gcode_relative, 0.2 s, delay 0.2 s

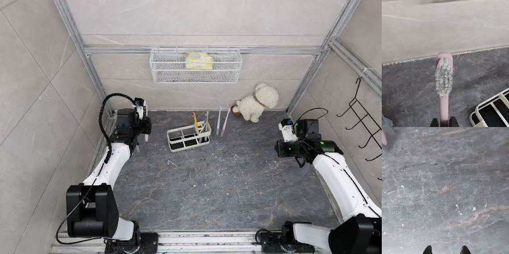R 326 -308 210, 57 5 -82, 9 -100 0, 26. L 456 279 252, 88 -16 -45, -18 -98 0, 7. Camera -122 86 885, 64 -1 -77, -1 -100 1

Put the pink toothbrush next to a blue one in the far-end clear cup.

T1 G91 G1 X0.0 Y0.0 Z0.0 A0.0 B0.0 C0.0 S26.0
T2 G91 G1 X2.7 Y9.6 Z-6.2 A-0.9 B-2.3 C0.7 S0.0
